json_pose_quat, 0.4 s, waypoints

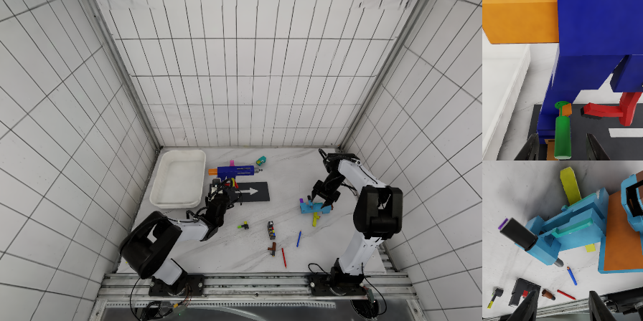R 297 -281 111, -20 23 -95, -64 -77 -5, 42. L 359 162 117, 94 5 -35, 5 -100 -1, 35. Camera -120 61 893, 65 0 -76, 0 -100 0
{"right": {"position": [0.297, -0.281, 0.111], "rotation": [0.077, -0.930, 0.332, 0.138], "gripper": 0.042}, "left": {"position": [0.359, 0.162, 0.117], "rotation": [0.018, -0.820, -0.016, -0.571], "gripper": 0.035}}

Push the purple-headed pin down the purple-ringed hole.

{"right": {"position": [0.285, -0.294, 0.115], "rotation": [0.135, -0.839, 0.488, 0.201], "gripper": 0.051}, "left": {"rotation": [0.018, -0.820, -0.017, -0.572]}}
